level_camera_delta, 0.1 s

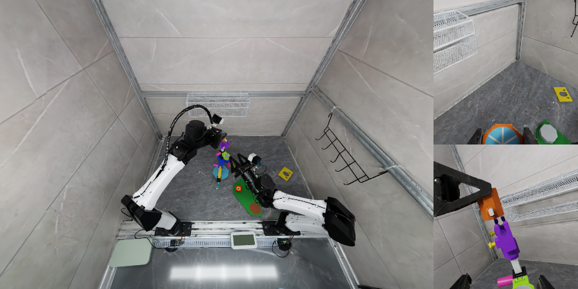R 99 564 391, -51 -27 82, 75 32 58, 60. L 29 473 474, 70 29 65, 67 2 -74, 33. Camera 910, 0 76 65, 100 0 0

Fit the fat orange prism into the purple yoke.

R500500500500500500501 L504502504504497498467
